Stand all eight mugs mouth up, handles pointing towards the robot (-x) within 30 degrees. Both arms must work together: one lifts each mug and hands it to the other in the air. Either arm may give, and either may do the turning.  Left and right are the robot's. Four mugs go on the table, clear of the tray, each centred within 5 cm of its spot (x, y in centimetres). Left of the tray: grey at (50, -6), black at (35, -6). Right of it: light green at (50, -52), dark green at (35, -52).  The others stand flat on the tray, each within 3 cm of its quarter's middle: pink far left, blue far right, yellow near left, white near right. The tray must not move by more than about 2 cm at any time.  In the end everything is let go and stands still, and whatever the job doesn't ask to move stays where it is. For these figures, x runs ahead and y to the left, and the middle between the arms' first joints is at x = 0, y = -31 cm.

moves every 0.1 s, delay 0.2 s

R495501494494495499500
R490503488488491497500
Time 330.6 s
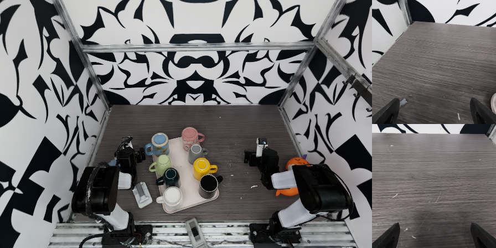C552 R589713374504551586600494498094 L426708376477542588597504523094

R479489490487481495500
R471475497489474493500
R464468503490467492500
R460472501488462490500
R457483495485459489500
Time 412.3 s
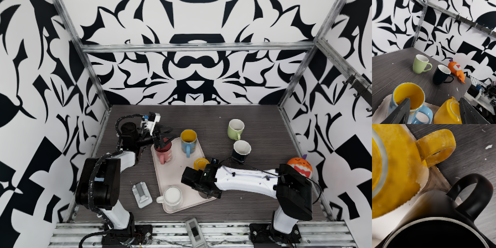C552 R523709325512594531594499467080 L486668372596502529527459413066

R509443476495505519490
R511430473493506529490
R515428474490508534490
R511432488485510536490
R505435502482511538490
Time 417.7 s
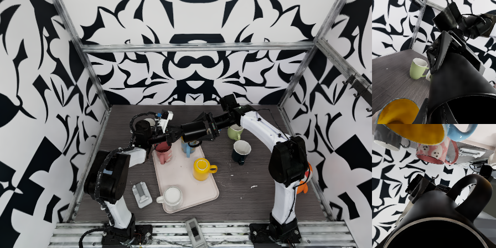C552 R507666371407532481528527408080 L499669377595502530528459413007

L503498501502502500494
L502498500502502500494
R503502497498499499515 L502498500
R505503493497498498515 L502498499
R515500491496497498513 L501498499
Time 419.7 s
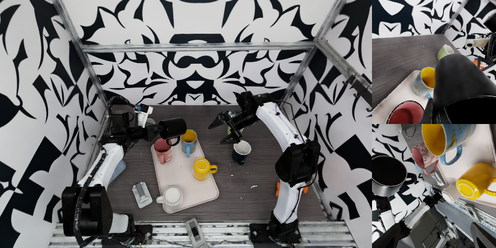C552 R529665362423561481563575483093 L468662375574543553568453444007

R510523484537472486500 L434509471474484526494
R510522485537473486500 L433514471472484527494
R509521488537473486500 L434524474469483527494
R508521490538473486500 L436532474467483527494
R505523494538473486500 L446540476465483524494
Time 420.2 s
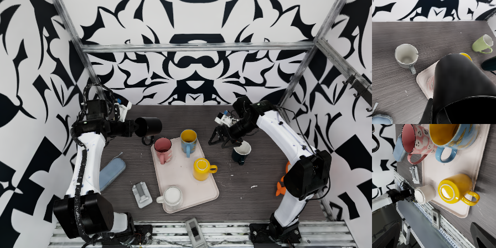C552 R530669354435575487569565532093 L444657372542571556590470469007

R504526496538474486500 L453544479466483522494
R500529498538474486500 L475558484465486518494
R498531500538475486500 L493569487464488514494
R494535500535476487500 L514574490467492508494
R492538499532478489500 L523574492470494505494
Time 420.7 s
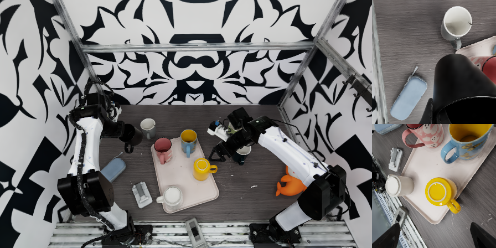C552 R528677345447585504553530580093 L426673370505596528600496495007

R492541502522485490500 L519566488477494503494
R493541504514490491500 L514561484481494502494
R496527510509496493500 L506549479484494501494
R500519510506499495500 L502539477486495500494
R503516509503500495500 L501527478488496500494
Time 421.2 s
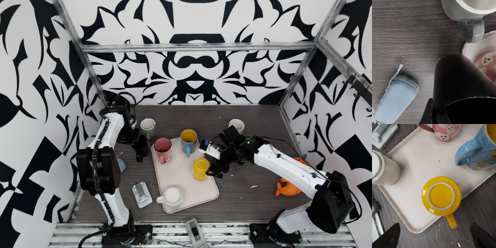C552 R524688341451586512535507593093 L433694372501600508600500496007

R505516505501501494500 L501520478489497500494
R506516504500501494500 L501516477489498500494
R507517503500501494500 L501516476489498500494
R506515502500501495500 L501516475488498500494
R505510501500501496500 L501515475488498500494
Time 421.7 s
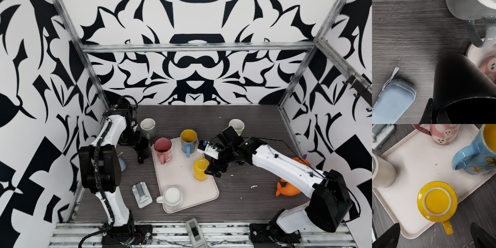C552 R523690343452586516535502594093 L433699373500600508600500498007

R502503501 L501511477489498500494
L501508482491499500494
L501505487493500500494
L501504492496500500494
L501501496
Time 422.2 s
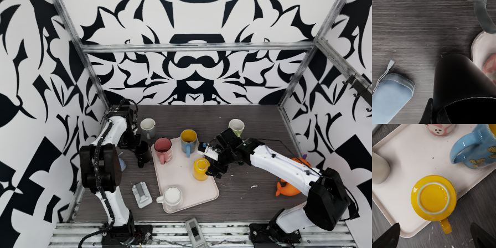C552 R525692344455588516536501593093 L433702368500600500600500500007

hold
hold
hold
hold
hold
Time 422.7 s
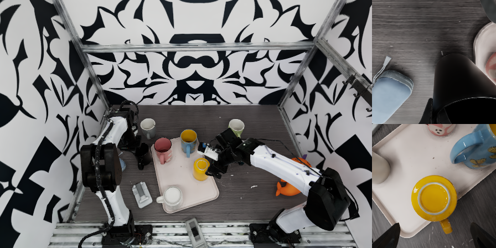C552 R525692344455588516535501594093 L434703367500600497600500500007

hold
R494504505502499502500 L499501500
R488508509504499503500 L499504499
R484519510504498503500 L499507500
R483528508503498502500 L499507502
R484533507 L499507503
R484532507502499501500 L499508502501500500494
R485526508 L499507501501500500528
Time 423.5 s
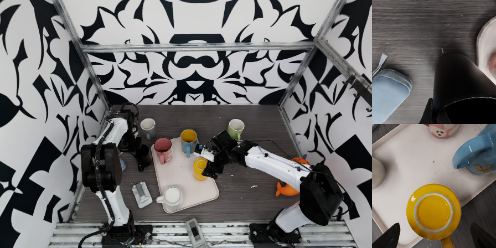C552 R520700345454587516533500595093 L434704365500600495600500500007

R487522507502501501500 L499506501500500500528
R491516506 L499502498499500500520
R494513504500502500500 L499498495498500500500
R498507503 L504485500500502497500
R500503502 L508473505502503494500
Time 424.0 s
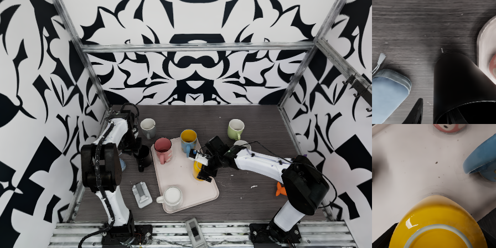C552 R515709346454587516531499595093 L434705365500600495600500500033

R500500502501502501467 L511452515513506486500
R500500502501502501467 L513439521522508480500
R502496499499501500480 L519438519530511475500
R503492496498501499479 L521439520535512472500
R500477497497502503479 L531448520537515471500
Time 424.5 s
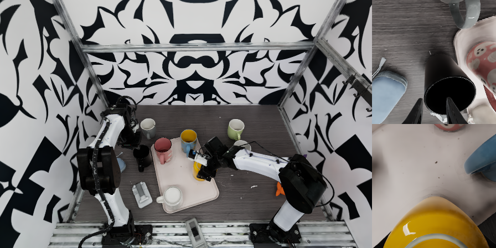C552 R515710346454588516531499595082 L438691368516598508599484495033

R496463498496502507490 L539458520538518471500
R496449501494505516490 L547464521539519471500
R494434506494507526490 L551463523541519472500
R495423513494510536490 L553458523543520473500
R496418516493512541490 L554453522545520474500
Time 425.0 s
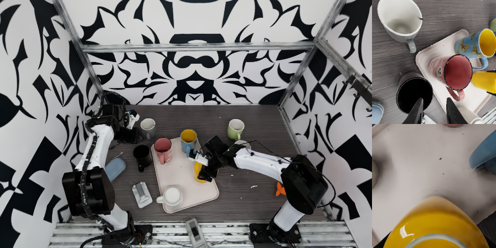C552 R517706345452587510535509593082 L451678370551578537586457471033

R497421516491512544490 L555450519544521474500
R498426515489511546490 L553449515543521475500
R499429516487510547490 L547450512541521476500
R498426519488508547490 L543452508539521478500
R497423521490507547490 L538458504536520480500
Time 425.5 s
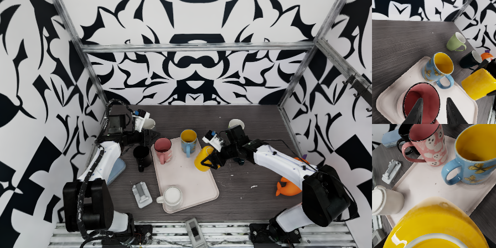C552 R521688353423562515547539579082 L470671374578541547562451439033

R497420521492506546490 L535466502533520482500
R496421520493504543490 L530480499529518485534
R495423520494503541490 L527487496526517486534
R491432520494501538490 L524492494523515488518
R489444519493501536490 L522496493520514489500
